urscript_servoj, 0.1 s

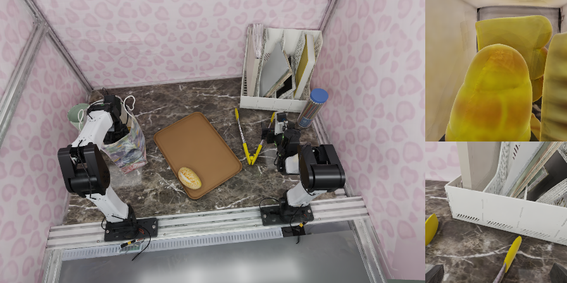R joints -5 88 13 62 -7 -4, 372 -315 105, 97 4 -24, 5 -100 5, 93. L joints 1 101 79 -64 -14 -21, 337 356 101, 5 23 -97, 41 -89 -19, 52. Camera -176 -10 979, 48 -3 -88, -9 -100 -2
servoj([-0.0956, 1.5424, 0.2353, 1.0742, -0.1216, -0.0743]) # right
rq_move(0) # right
servoj([0.0245, 1.7680, 1.3786, -1.1141, -0.2367, -0.3680]) # left
rq_move(112) # left

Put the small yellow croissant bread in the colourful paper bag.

servoj([0.0281, 1.7967, 1.3498, -1.0910, -0.2463, -0.3656]) # left
rq_move(56) # left
